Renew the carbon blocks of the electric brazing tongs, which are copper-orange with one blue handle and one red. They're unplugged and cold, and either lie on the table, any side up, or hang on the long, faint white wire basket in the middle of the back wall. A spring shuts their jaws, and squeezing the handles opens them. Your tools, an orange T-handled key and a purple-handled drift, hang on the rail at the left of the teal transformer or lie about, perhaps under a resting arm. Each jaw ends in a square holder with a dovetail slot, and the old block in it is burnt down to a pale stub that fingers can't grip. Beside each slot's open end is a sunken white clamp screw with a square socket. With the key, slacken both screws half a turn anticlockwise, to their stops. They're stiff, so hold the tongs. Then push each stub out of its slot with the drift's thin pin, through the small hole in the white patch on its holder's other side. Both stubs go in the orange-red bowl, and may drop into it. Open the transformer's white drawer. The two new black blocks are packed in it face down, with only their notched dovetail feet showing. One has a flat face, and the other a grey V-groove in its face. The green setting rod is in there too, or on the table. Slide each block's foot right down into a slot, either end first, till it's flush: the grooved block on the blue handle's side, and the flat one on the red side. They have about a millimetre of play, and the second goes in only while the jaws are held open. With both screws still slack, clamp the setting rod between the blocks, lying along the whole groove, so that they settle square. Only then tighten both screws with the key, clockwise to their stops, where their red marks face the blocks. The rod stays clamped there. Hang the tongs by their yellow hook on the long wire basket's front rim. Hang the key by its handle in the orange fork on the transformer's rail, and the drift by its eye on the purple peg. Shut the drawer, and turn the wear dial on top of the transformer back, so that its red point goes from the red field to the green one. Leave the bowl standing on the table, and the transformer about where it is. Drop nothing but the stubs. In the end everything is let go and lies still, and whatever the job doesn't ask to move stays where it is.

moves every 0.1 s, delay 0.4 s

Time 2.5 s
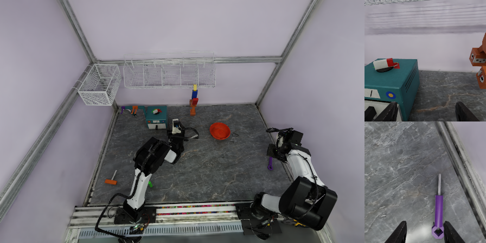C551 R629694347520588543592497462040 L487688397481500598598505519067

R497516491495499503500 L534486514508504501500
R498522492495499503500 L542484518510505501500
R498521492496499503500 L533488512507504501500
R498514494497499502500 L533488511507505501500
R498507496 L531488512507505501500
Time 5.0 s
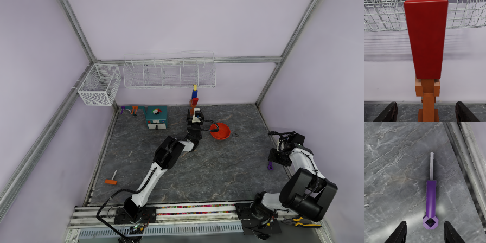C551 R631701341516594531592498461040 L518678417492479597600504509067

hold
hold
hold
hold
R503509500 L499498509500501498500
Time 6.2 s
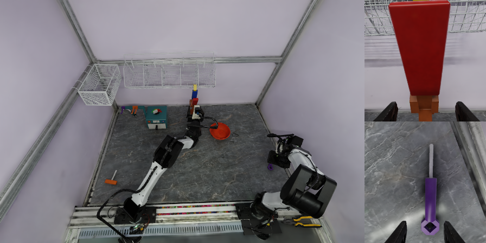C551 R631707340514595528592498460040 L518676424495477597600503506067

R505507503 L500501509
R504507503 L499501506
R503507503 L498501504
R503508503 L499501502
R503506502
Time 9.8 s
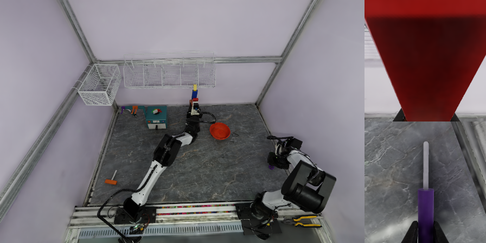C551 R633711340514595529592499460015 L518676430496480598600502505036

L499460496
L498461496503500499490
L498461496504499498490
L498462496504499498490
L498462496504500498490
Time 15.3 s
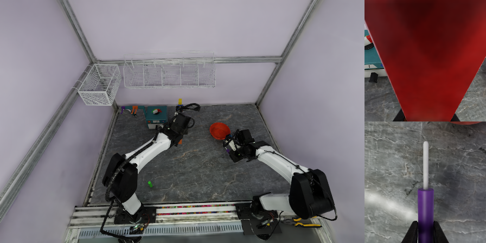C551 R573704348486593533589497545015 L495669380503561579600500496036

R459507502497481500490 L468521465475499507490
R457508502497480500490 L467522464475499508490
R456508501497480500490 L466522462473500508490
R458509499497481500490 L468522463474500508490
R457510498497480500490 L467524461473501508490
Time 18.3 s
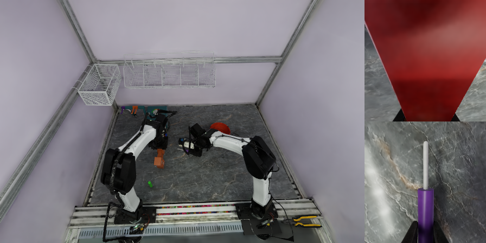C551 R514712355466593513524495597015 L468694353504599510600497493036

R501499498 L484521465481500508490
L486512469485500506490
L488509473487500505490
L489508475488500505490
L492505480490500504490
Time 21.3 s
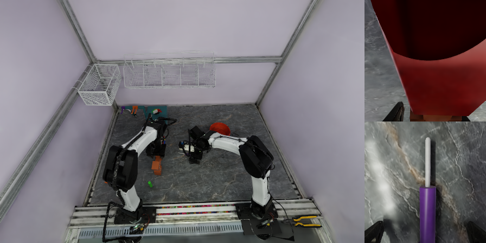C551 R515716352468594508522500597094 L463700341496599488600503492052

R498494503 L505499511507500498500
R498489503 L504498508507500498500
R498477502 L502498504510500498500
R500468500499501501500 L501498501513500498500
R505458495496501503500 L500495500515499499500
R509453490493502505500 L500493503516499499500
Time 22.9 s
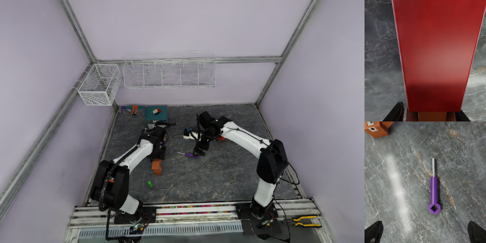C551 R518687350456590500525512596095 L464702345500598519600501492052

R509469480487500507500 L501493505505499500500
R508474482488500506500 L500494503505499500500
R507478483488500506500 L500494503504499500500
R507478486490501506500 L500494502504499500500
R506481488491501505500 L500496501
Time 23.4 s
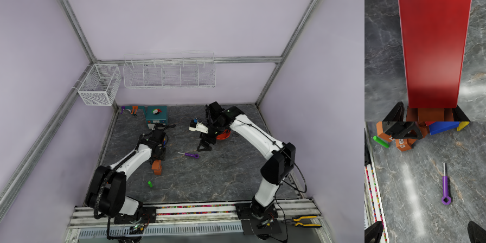C551 R522667346445583491526527593095 L465702346501595530600501492052

R505484489491501504500
R504485490492500504500
R503487491493500504500
R503490492493500504500
R503491493493500503500
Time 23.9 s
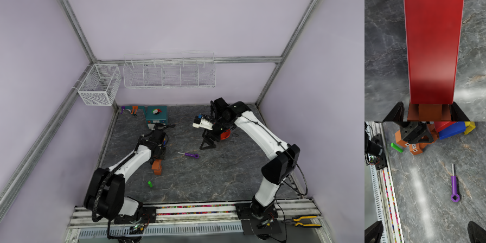C551 R524659343441579485525535590095 L465700347501594534600502493052

R503491494493501503500
R502493495494501503500
R501498496494500502500
R501500497494500502500
R501500497495500502500
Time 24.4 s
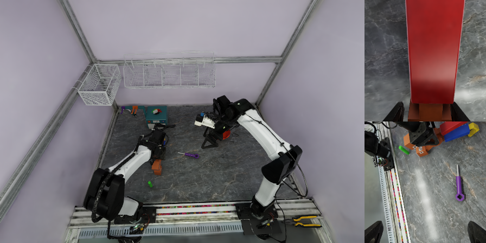C551 R525654341439577483524538589095 L465701347501594534600502493052

R500501498495501502500
R500502498495501501500
R500502498495500501500
R500503499496500500500
R500503500
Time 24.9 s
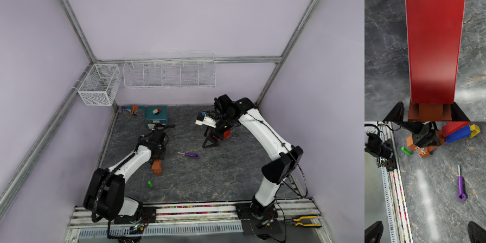C551 R526653341438576482524540589095 L465701347501594534600502493052

R499504501
R499503501
R499501501
hold
hold
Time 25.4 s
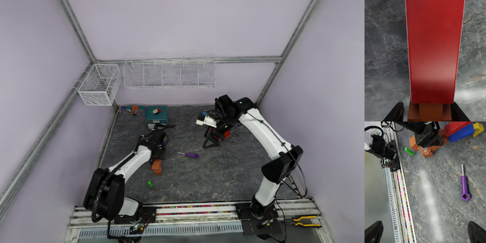C551 R526653340437575480524543587095 L465701347501594534600502493052

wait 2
L500500500500500500468
L500500500500500500468
L499500500500500500483
L499500500499500500485
L499500500499500500485
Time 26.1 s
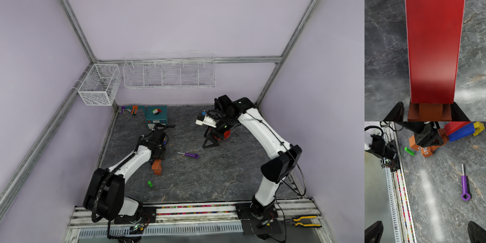C551 R526653340437575479524544587095 L465701347501594534600502493045

L499500500499500500485
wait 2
L500494500
L500489500
L501477500500502500490
L502465500502502501490
L506461501508508502490
L510461503514512503490
L512465502518516505490
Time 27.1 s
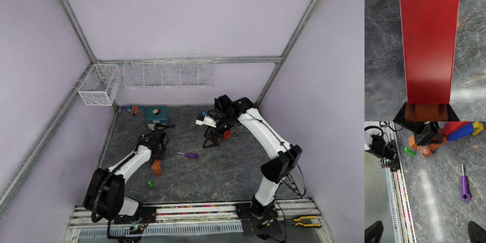C551 R526653340437575479524544587095 L465700346500595533600502493036

L512471503520518507490
L511477503521518509490
L511479505522518509490
L512476509524518508490
L513472512526518507490
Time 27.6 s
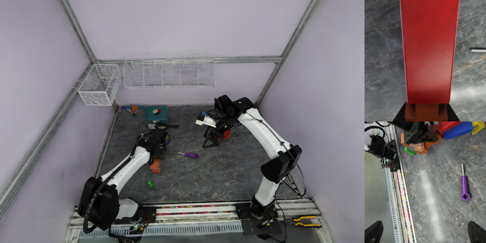C551 R526653340437575479524544587095 L467691343501592538598506481036

L514471514527518506490
L516470514527518506490
L516471514527518505490
L517470514528518505490
L518469514528518504490
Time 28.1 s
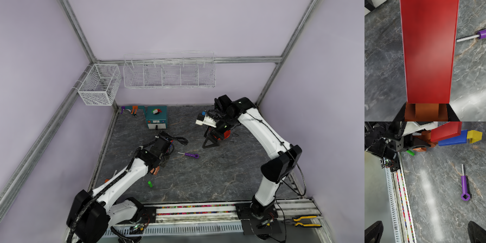C551 R526653340437575479524544587095 L471689339502586552588522459036

L519468514529518504490
L520466514529518503490
L521466513529518502490
L521464513529518502490
L522463513530518501490
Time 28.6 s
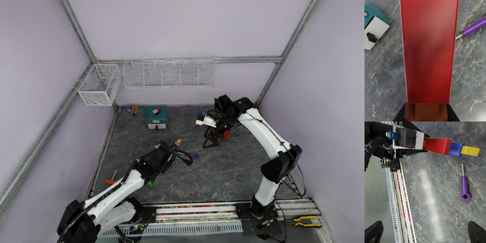C551 R526653340437575479524544587095 L475688337510575565571540443036

L523462513530519500490
L524461512530519499490
L525460511529519498490
L526458509528518497490
L525458509525516495490
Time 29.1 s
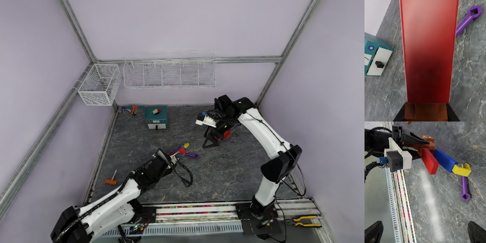C551 R526653340437575479524544587095 L479688336521564574549559435036

L524456509524514494490
L523455509523514493490
L523455508523514492490
L521455507521512491490
L518456508519508490490
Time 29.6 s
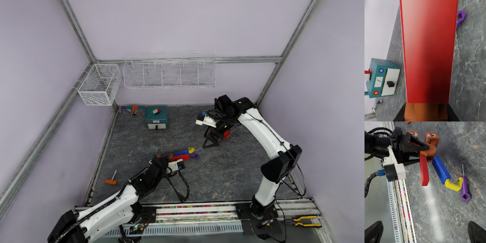C551 R526653340437575479524544587095 L482688335531555578527573437036

L515457509516505489490
L513458510515503488490
L512459510514502487490
L511460510513501487490
L510462510512500487490
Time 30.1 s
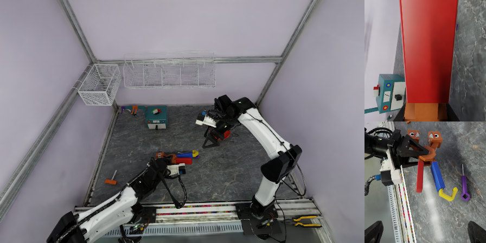C551 R526653340437575479524544587095 L486687335540550577515579441036

L509467509511500489490
L507473508509500491490
L506478506507500493490
L504483505505500494490
L503487503504500496490
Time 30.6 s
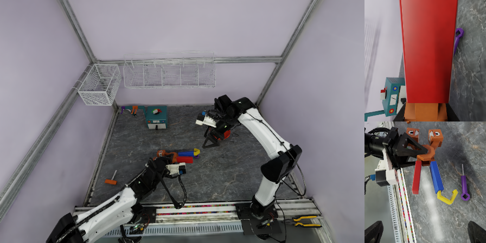C551 R526653340437575479524544587095 L487683335543544579517582445036

L502491502502500497490
L502494501
L501497501
L501498500
L501498500
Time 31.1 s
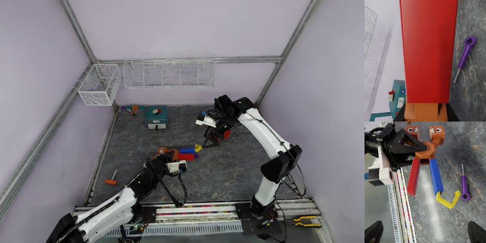C551 R526653340437575479524544587095 L488678337546536581522584450036

L501498501
L501498501
hold
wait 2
L500502500
hold
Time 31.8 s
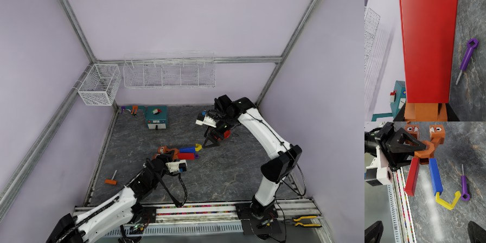C551 R526653340437575479524544587095 L489677337546535582523584451036

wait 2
R487507500500501501500
R473514499
R475514498
R471515497500502502500
R470517500500503502500
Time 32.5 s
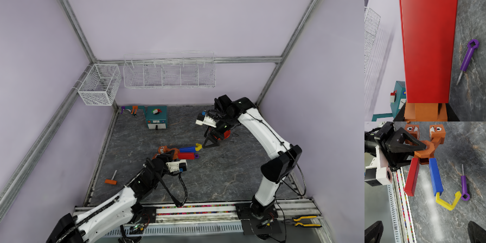C551 R526653340437575480524544587095 L489676337546535582523584451036

R470521499500503502500
R471519497
R475520497
R478518498501503501500
R484512499
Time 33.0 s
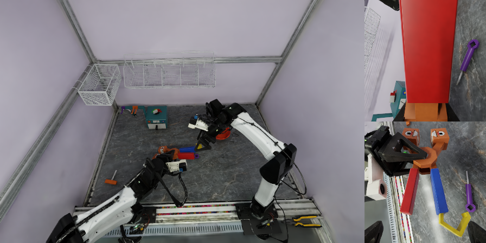C551 R516659339437574479523544587095 L489676337546535582523584451036

R486509499
R488509499
R489511498
R490509497
R491508498
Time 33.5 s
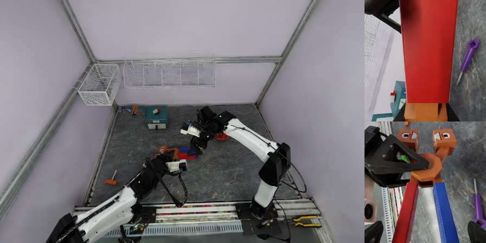C551 R508667337436574479524544586095 L489676337546535582523584451036

R492508498
R492510497
R492511497
R493510497
R495508498
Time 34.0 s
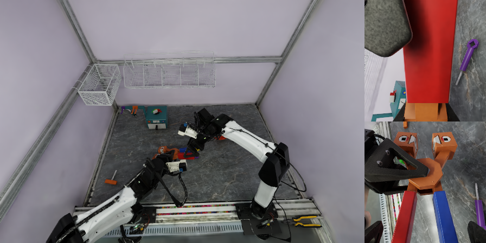C551 R505669337435574481524544587095 L489677337546535581523584451036

R496507498
R497506498
R498506497
R498506497
R498506497
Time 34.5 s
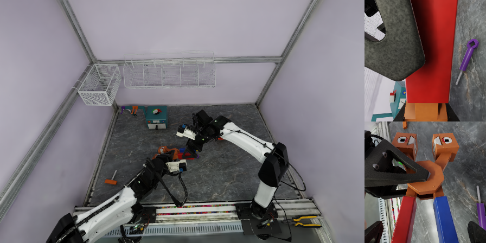C551 R503671336435574481524543587095 L489677337546535581523584451036

R498504498
R499502499
hold
hold
hold
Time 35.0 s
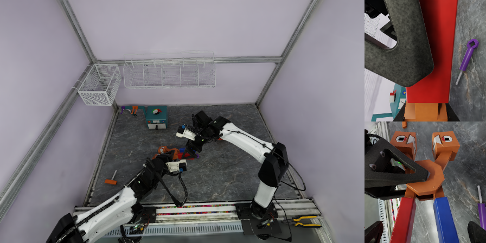C551 R502672336435574481524544587095 L489677337546535581523584451036

hold
R500500500500500500460
R500500500500500500460
R499499498501503498460
R497496495501505498460
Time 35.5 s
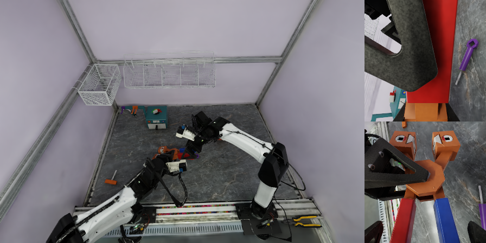C551 R502672336435574481525544586095 L489677337546535581523584451036

R496496495501507497460 L501497500
R498493497502506498460 L504492500503501498490
R498491498503505499460 L504491500503501497490
R498492499503504499460 L503491501503500497490
R498492499503503500460 L503492501503500498490
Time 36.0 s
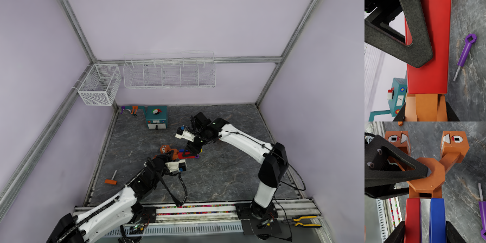C551 R502674335437576482528543586041 L487679337544538581522583449036

R498493499503503500490 L502492501503500498490
R498493499502502501490 L502493501503500498490
R497494500 L502494501503500498490
R496496501 L501495501
R496497501 L501497500
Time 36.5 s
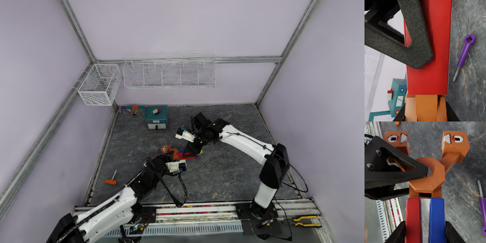C551 R502674335438577484532543585041 L488679337544538581522583449036

R496498501 L501497500
R497498500 L501497500
R497498500 L501497500
R497498500 L501497500
R498498500 L502497500
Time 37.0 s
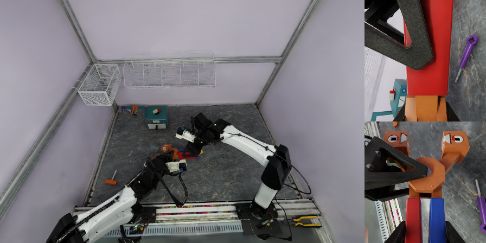C551 R502673334438578487533541585041 L488678338544537582522584451036

R498498500 L502497500
R498498500 L502497500
R498498500 L502497500
R498498500 L502497500
R498498500 L502497500
R498498500 L502497500
R498498500 L502497500501501498540
R498498500 L502497500501501498540
R499498500 L500502500499500500536
R502498501 L494521500493498507510
R504499499 L492526499492498509505
R504499499 L492528499491498510500
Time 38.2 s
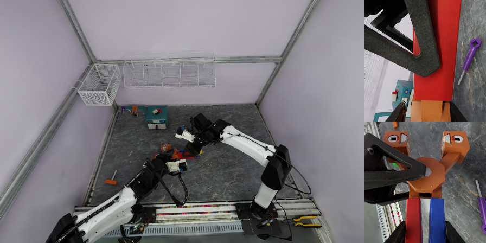C551 R501673334438577488535541584041 L489674338547530583526585454061

R503498499 L493527498492499510500
R502498500 L493526497492499509500
R501498500 L492522496493499508500
R500497501 L492517495494499507500
R500497502 L488509486496499505500
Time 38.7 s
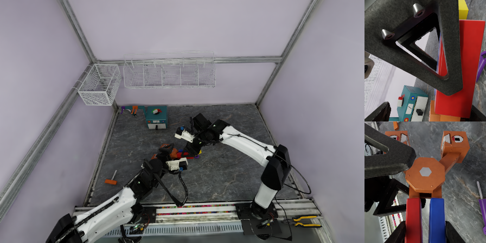C551 R501673334438577487534541584041 L491670338549526583529585457083

R500497502 L483501477497499504500
R500497502 L478496469497499503500
R499497502 L475498464495499505500
R499497501 L478507473494498507500
R499497501 L476501482491494507500
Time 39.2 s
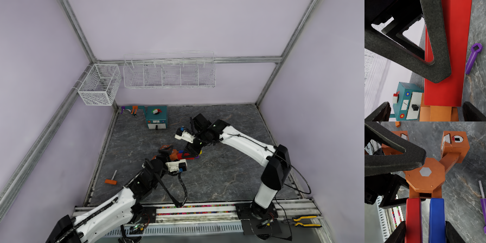C551 R501673333438577486532542585041 L489673336548531582526585454083

L473497490488490508500
L474492492489490506500
L473485497488488504500
L471489502486486504500
L473491504485486504500
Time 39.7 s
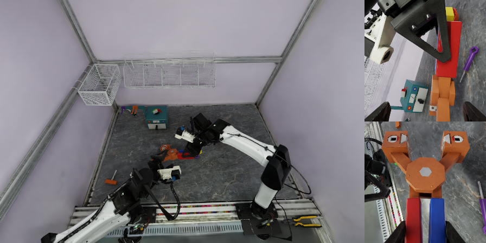C551 R501672334438577486532541585041 L483663326549527583529584455083

L469494507484483503500
L467497506481482502500
R499512498507502502490 L463501507480480501500
R499523496514504504490 L464504506479480500500
R500533495521506506490 L466513504478481499500
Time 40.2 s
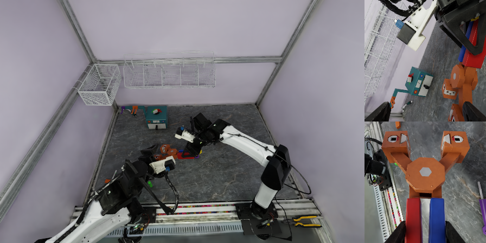C551 R501672334438577486532541585041 L474649326537534586539579453083

R498530496527507508490 L467518502477482498500
R492520504532508512490 L468525502477482497500
R488514512535509514490 L468528501478482497500
R487511517536510515490 L470536500478483496500
R487510518536511516490 L471541500478482495500
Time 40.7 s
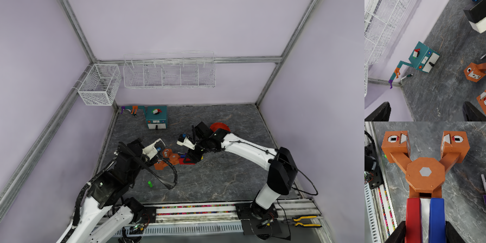C551 R504684329438578491534537587041 L460642332514547587556569454083

R487500519531510515490 L474547499480484495500
R488489521526510514490 L478551498482486495500
R487479523522509514490 L481555497483488496500
R490478521518508512490 L489543496489476481500
R493482517514507509490 L496526496497463467500
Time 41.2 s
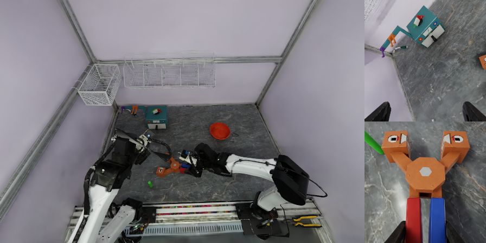C551 R505701324433573513534515593041 L447649336494564577573555460083

R496485513511507507490 L500515496502451456500
R497486512510506506490 L500512495503444450500
R498488510509506505490 L499513494503441447500
R498488510508506505490 L499513493503440446500
R498489510507505505490 L499513493503439446500
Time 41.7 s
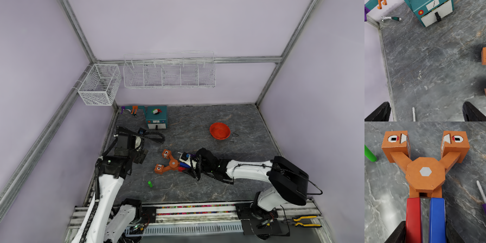C551 R502701327427564525536505593041 L441662337488574566592534479083

R497488510506504505490 L499514493503439445500
R497495509506503505490 L499514492503438445500
R497503507505503504490 L499514492502438445500
R497512506504502503490 L490521487498448457500
R497519506503502502490 L482527482494458469500
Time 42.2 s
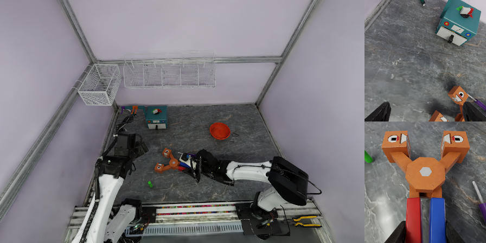C551 R502701328428563529538502592041 L442662337488574567584472546084

R496523505502502502490 L476532478489466479500
R497522505502502502490 L476536475487472483500
R496516506502501503490 L477537473485475485500
R495510506503501503490 L478540471483477486500
R495508506503501503490 L479540470482478485500
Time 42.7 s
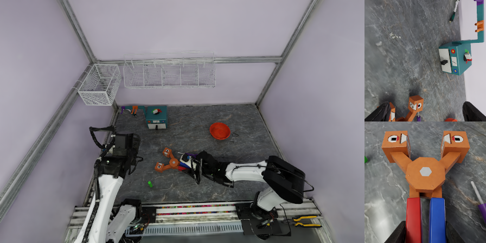C551 R502705328427560531539500592041 L439662337486575565514436576084

R497510505502501502490 L480541469482478485500
R498509504 L481541468482479485500
R499507503 L484541468482479484500
R501506502 L485539468483479484500
R501506502 L486539468483479483500
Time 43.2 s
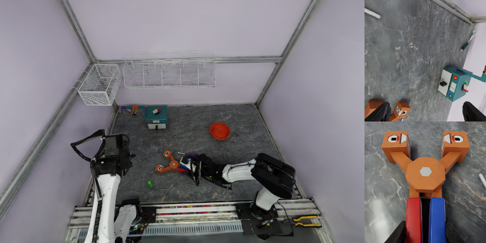C551 R502711329427560532539500592041 L429667333479579557479439577084

R501506502 L487539467483480482500
R501506502 L488538467483480482500
R501505502 L490538467484480481500
R502505501 L492536467484480481500
R502505501 L493535467485479480500
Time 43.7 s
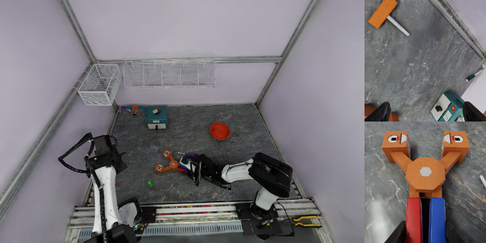C551 R501712329426559532539500592041 L416676328477589541444454569084

R503505500 L494534468485479480500
R503505500 L495532469485479480500
R503505500 L496529470486479480500
R503505500 L498527473488481481500
R503505500 L502524476489485483500
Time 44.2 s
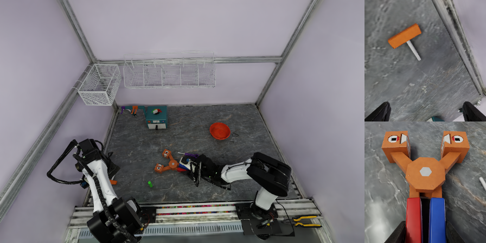C551 R500712330425557533540499592041 L405684321482595526419471551084

R503504499 L508521479491489485500
R503504499 L513519483493494488500
R502504499 L515518486494497490500
R503504499 L518519486494499491500
R502504498 L520522484493499490500
